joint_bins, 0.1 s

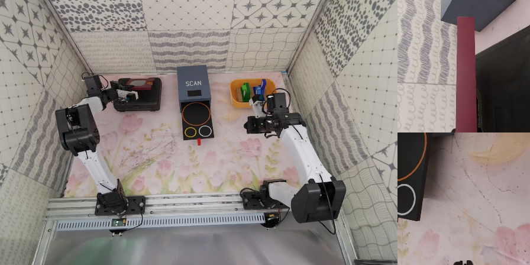R joints 4 63 55 -51 -21 3, 265 -230 183, 45 38 -81, 19 -92 -34, 0. L joints 12 116 76 3 51 102, 523 286 143, 65 -66 -37, -48 1 -88, 13. Camera -187 -10 941, 49 -2 -87, -4 -100 0

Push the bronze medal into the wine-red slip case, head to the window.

127 125 128 126 133 124 0 128 128 127 130 128 127 0
